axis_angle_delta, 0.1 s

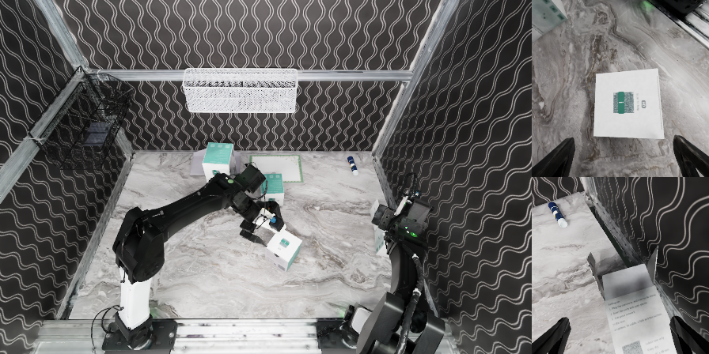R 301 -476 161, 65 -37 -66, -49 -87 0, 92. L 265 -73 147, -22 -61 -77, -81 55 -21, 91. Camera -123 -47 895, 63 -1 -78, -1 -100 1

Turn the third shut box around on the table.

right position: 0.0 0.0 0.0
left position: -0.6 0.1 -0.8; rotation: 0.23 0.95 -0.21 2.3; gripper: 9.2
